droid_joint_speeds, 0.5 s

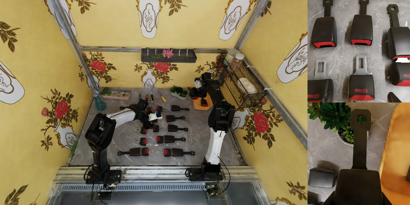R joints -5 127 120 -58 -13 -4, 533 -318 149, 42 18 -89, 7 -98 -17, 50. L joints -32 110 72 -26 34 48, 320 -6 87, 1 -67 -74, -100 -2 0, 67. Camera -137 26 899, 63 -3 -78, -3 -100 1

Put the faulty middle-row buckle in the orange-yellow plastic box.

[-0.15, 0.27, 0.36, -0.12, 0.04, 0.08, 0.67, 0.00, 0.00, 0.00, 0.00, 0.00, 0.00, 0.26]
